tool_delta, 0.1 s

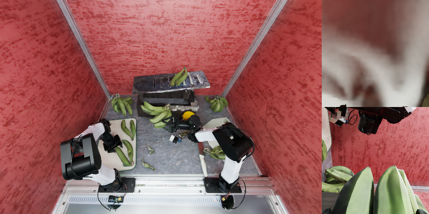R 21 603 356, -100 -6 5, 6 -99 -10, 73. L -286 764 254, 23 96 -14, 81 -11 58, 45. Camera 797, 1 77 63, 100 -1 0

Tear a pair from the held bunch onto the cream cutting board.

R502503499498515485490 L500499499501500500501
